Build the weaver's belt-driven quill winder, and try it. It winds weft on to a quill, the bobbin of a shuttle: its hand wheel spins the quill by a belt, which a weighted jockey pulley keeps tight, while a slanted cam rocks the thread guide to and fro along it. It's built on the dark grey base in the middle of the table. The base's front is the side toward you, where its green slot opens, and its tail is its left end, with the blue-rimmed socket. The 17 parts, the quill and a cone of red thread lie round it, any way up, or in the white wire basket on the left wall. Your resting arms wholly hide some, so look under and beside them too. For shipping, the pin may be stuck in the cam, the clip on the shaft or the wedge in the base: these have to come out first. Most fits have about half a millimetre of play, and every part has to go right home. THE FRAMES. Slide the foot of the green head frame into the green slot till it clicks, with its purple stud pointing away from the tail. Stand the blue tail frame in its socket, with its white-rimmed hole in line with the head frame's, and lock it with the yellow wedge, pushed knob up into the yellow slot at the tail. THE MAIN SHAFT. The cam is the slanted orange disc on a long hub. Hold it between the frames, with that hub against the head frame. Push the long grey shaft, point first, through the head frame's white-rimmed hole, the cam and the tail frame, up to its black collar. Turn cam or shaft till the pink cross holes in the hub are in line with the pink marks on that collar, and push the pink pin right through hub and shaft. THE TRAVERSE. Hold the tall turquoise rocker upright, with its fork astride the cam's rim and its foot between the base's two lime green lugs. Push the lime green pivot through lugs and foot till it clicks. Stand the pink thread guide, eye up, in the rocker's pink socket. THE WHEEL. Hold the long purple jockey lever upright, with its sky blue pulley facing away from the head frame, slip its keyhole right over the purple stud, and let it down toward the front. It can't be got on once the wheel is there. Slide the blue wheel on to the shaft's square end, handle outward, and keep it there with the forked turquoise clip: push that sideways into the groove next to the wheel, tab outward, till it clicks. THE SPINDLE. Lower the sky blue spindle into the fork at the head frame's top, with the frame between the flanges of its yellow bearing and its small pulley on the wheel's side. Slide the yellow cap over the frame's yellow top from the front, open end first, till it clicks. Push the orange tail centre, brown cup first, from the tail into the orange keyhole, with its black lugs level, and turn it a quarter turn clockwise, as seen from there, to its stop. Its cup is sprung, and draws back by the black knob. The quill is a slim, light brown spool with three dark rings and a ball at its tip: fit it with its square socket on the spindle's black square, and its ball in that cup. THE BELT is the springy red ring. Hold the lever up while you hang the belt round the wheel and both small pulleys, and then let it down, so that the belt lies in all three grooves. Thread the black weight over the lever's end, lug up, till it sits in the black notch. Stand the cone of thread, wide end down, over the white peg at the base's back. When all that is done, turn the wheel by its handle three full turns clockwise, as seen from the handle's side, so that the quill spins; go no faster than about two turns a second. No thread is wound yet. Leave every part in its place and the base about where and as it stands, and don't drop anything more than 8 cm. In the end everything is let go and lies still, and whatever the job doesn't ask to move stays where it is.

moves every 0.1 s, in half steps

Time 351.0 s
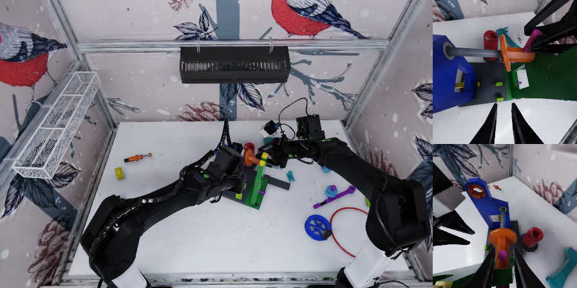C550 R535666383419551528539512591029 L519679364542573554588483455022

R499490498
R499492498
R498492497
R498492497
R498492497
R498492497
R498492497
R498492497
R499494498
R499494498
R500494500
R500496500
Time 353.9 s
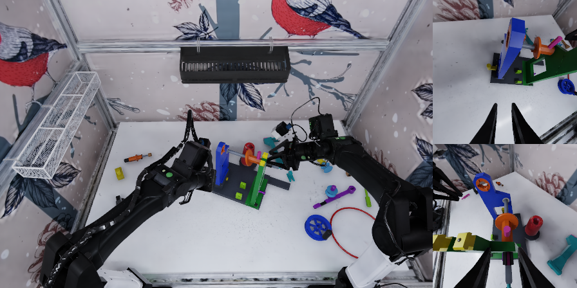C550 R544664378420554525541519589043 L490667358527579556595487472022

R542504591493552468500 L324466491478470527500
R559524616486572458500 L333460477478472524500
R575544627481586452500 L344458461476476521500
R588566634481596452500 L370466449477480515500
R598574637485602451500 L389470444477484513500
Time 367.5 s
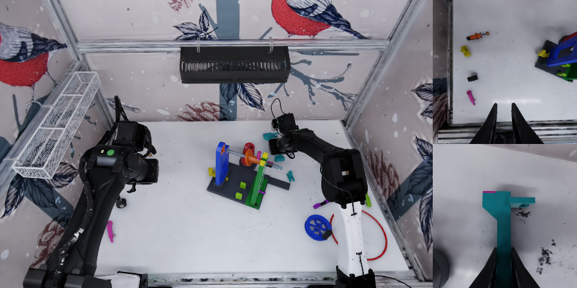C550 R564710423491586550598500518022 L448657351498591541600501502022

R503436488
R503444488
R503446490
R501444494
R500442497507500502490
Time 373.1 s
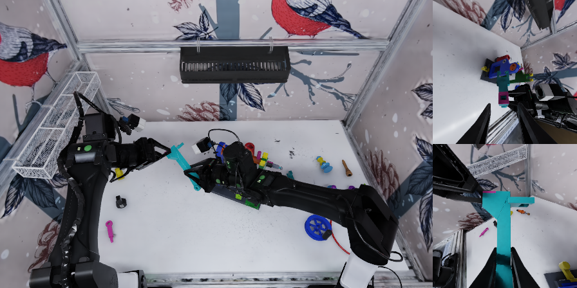C550 R477656358411531534543530585022 L464639359566557549570430487041

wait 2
L505506506497500500500
L511510511494498499500
L515516516
L513520520
L507522522497494502500
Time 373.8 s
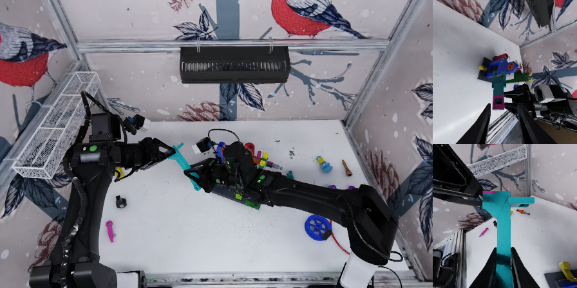C550 R477656358411531534543530585022 L467640359567557547569429487041

L501518522497494502500
L500516523498494504500
L500516523500494503500
L504520522
L500520520
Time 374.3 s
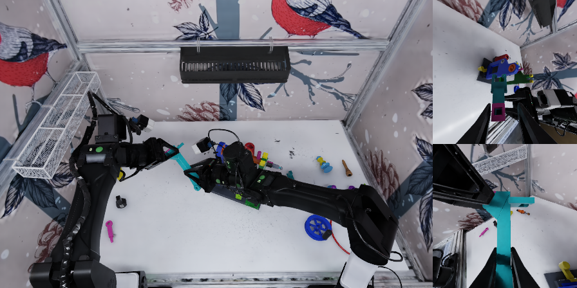C550 R477656358411531534543530585022 L469642361567557548569429488041

L498514517497496502469
L494510515498496504469
L495510514497496502483
L500504510499498498494
L500504510499500498494
L499504508499500498495
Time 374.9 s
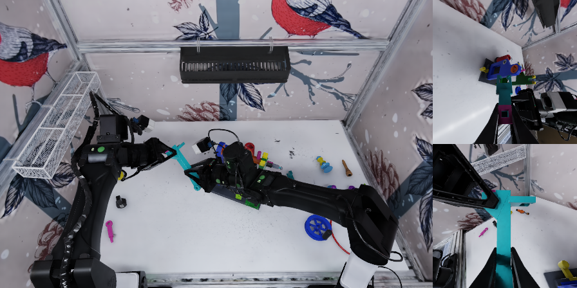C550 R477656358412531535544530584022 L469644362565558548571430489016

L499502508499498498505
L498500507
R499496498 L498498507
R499496498 L496498505
R498496497 L498498504
R498496497 L498498504
R498496497 L500498503
R498496497 L500498503
R498496497
R498498497
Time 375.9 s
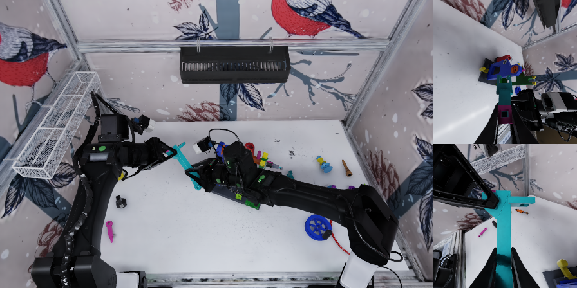C550 R478657359412532536545530584022 L469644363566558548570430489016

R498498497
R498498494
R498498494
R498500494501498502520
R498500494501498502520
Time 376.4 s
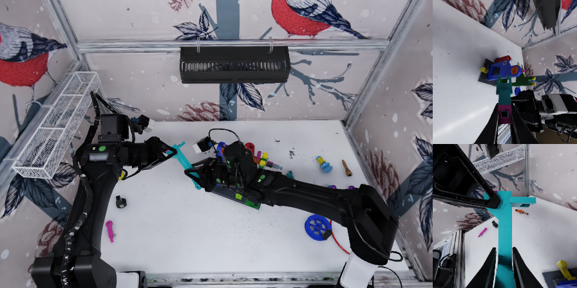C550 R477656358412531535544529585033 L469644363565558549570429491016

R499500496500500500514
R502504503 L501502494
R502504503 L501502494501504504500
R502504503 L501502494
R502504503 L501502494
R502504503 L499502496
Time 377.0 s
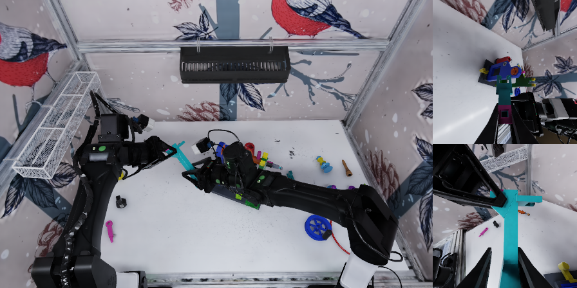C550 R477656358411530534543528586040 L469644364565558549570429491016

R502504503 L499502496
R504502505 L499500496
R504502505
R505502506
R505502506
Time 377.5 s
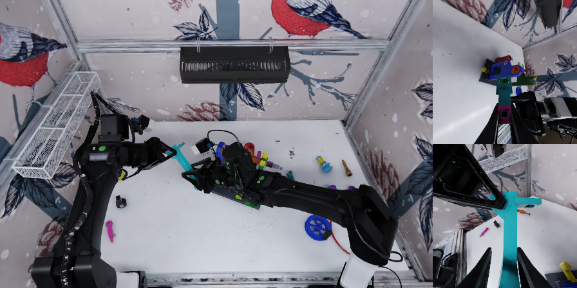C550 R476656357411531534543529585040 L469644363565559548571430490016

R504502505 L500496500
R505502504
R505502504
R504502502
R502500503
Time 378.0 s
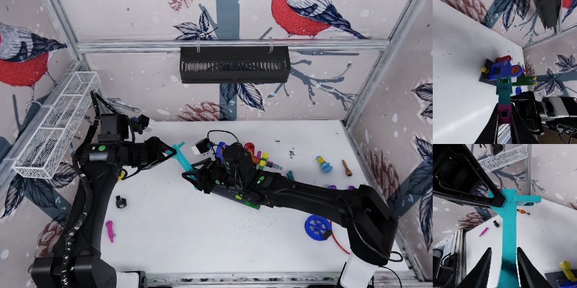C550 R477656357411531535544529585040 L469644363565559548571430490016

R502498503
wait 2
R519494498
R535488493
R552480483
R561464478
R556456475504496505500
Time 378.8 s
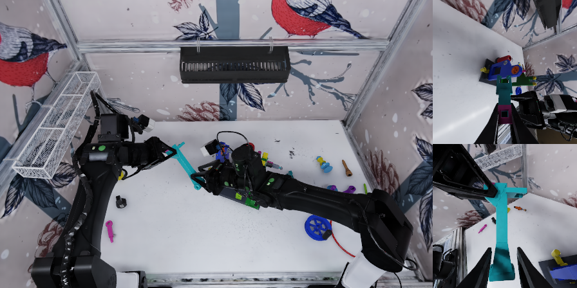C550 R485656356413532536546530584040 L469644363565559548571430490016

R548462473504494505500
R528480481501494502500
R513494485
R501498489
R501498489
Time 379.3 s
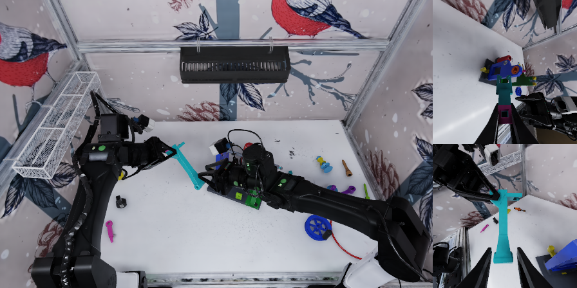C550 R489653354412531536545530584040 L469644363565559548571430490016

R500496490
R501494492
R501494492
R501494494
R500494497
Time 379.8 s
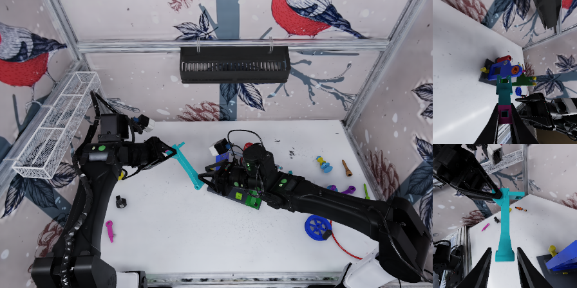C550 R489652353412531535544530585040 L469644363565559548571430490016

R502496499
hold
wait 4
R524494502506508495500 L498500501
R547488502513514490500
R590480502520524480500
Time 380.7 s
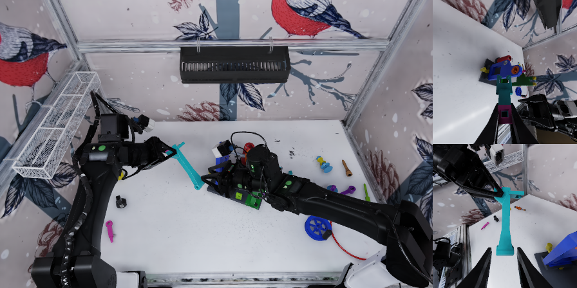C550 R493651351413532537545526585040 L469644363565559548571430490016

R620476506526532472500
R654490503532540460500 L520498497504506505500
R674510500532544450500 L542498493507510512500
R677552500526544439500 L576494487513516523500
R673582506522546433500 L592488485520518533500
